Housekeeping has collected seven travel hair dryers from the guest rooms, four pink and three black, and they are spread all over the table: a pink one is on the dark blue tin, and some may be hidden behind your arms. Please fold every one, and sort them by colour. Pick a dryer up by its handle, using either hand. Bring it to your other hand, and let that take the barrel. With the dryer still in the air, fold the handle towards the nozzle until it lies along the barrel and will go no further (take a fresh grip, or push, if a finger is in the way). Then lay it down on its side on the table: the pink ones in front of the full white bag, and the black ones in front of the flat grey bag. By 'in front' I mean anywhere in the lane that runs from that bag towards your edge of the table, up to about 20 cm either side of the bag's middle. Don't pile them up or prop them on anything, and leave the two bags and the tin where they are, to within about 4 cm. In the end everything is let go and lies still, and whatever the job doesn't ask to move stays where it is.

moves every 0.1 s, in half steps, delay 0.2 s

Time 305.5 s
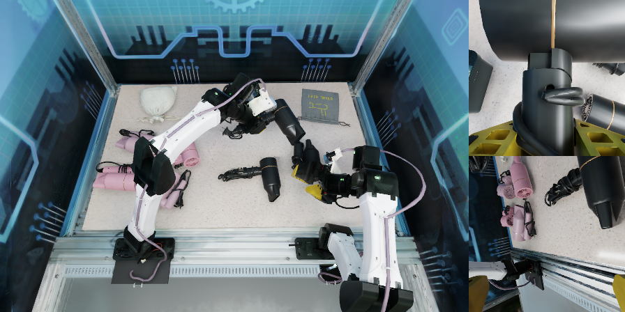C560 R549684331427559534557580483092 L522688389556579525537503407033

L491492425497536490490
L493498420496538488490
L496506414496538488490
L497508410495540485490
L500504409496540483490
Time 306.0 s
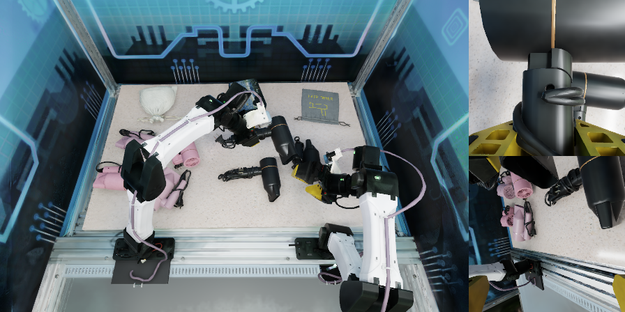C560 R549684331427559534557580483092 L518694376557582510519499402033

L504500409497538481490
L509490424497532481490
L516484429497530480490
L518480434497526480490
L513482434495524481490
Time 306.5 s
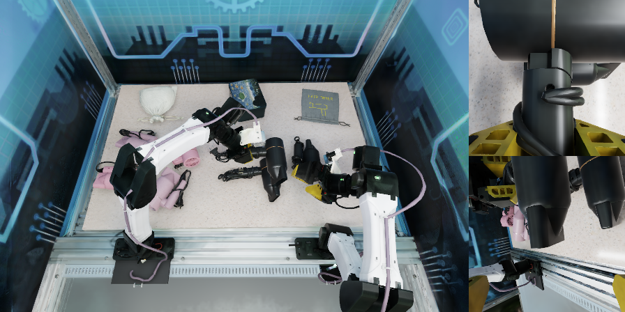C560 R549684331427559534557580483092 L515700365558581498502496400033

L513482436493522484490
L512480442493520484490
L511480446493518484490
L508482447493516486490
L508482449493516486490
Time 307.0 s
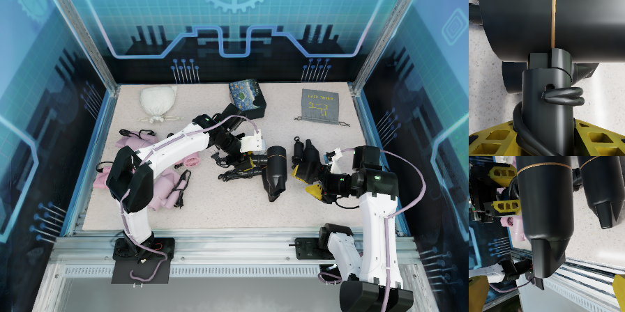C560 R549684331427559534557580483092 L516702359560580493494496400033

L509482450493516486490
L509482450491516486490
L508480454492512488490
L507480460492510488490
L506478464492510488490
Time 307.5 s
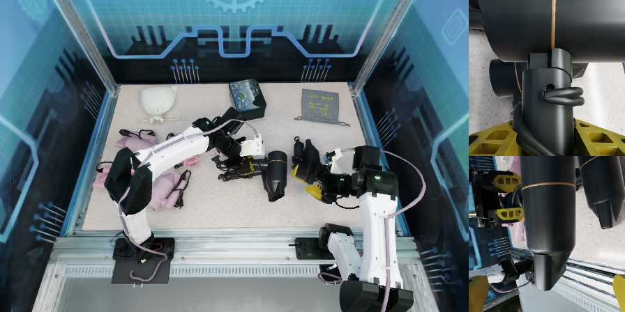C560 R549684331427559534557580483092 L516702356560579490490496401033

L505478465492510488490
L505480467492508488490
L505480467492508488490
L506482470491508490490
L508486480495506491490
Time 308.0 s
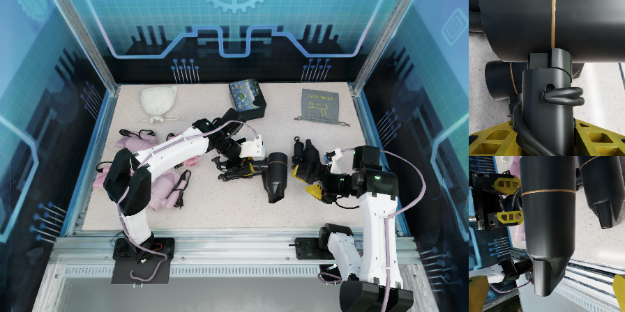C560 R549684331427559534557580483092 L516701354562578489488495401033

L505494487495504496490
L502500494
hold
hold
L497504501
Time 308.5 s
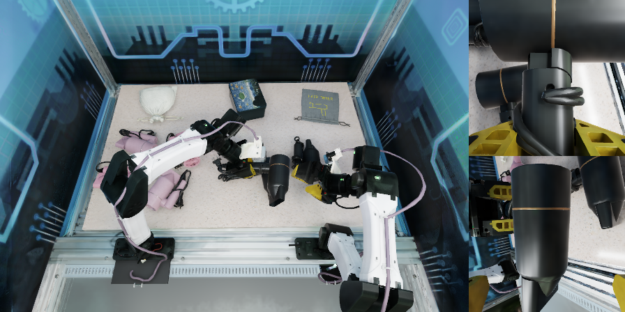C560 R549684331427559534557580483092 L517699351564575485485493401033

L497504501
L497504501
L497504501
L497504501
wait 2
R490504504499502497500
R479508509
R470512516
R469512529505506493500
R468514541507510494500
R465514550509512493500
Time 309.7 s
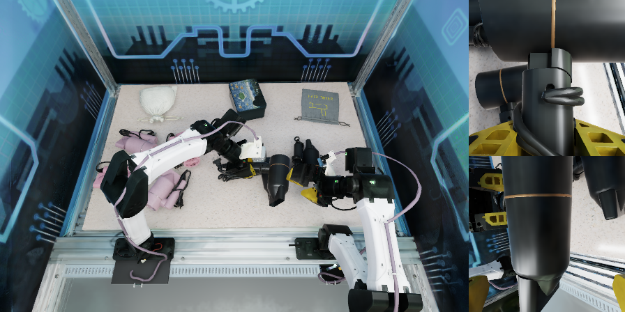C560 R544687329426561529558579481092 L517699351564575485485493401033

R467514556510514496500
R471508557512514496500
R476502555513514499500
R482498549514512502500
R483498543513510501500
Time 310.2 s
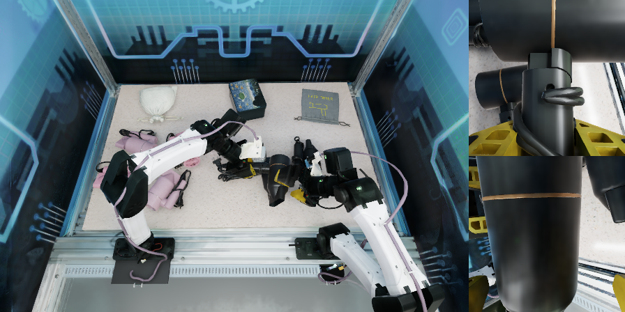C560 R538692332429565528561576479092 L517699351564575485485493401033

R484498539513506501500
R481496537513504501500
R481498536513504501500
R482498534513504501500
R482498534514504502500
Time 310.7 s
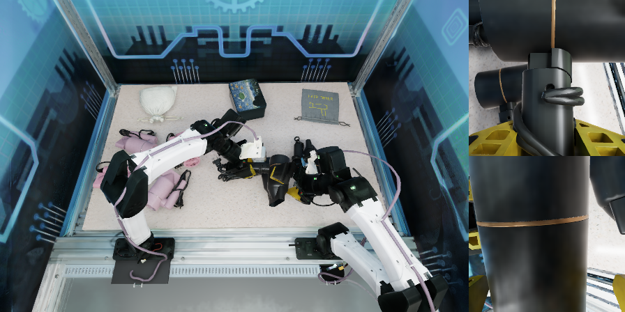C560 R535694334430565530560576477092 L517699351564575485485493401033

R485494531514504502500
R488490530514502502500
R491486527514502502500
R492488525513502501500
R492488525513502501500
